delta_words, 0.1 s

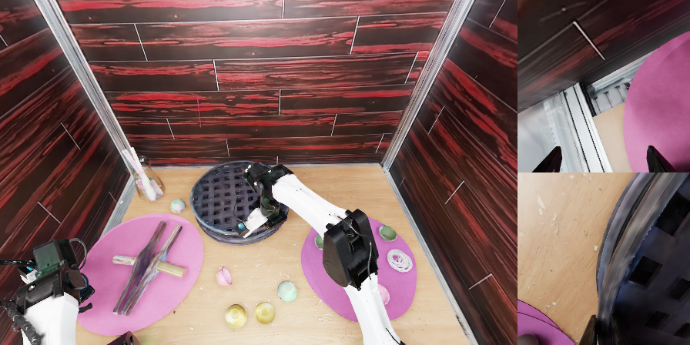R 11 696 447, -6 99 9, -55 -11 83, 14. L -505 636 182, -65 76 1, 39 31 87, 70. Camera 796, -2 71 70, 100 3 0

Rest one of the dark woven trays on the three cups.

R left 1 up 5 away 3 tipaway 1 close 14 L right 0 open 1
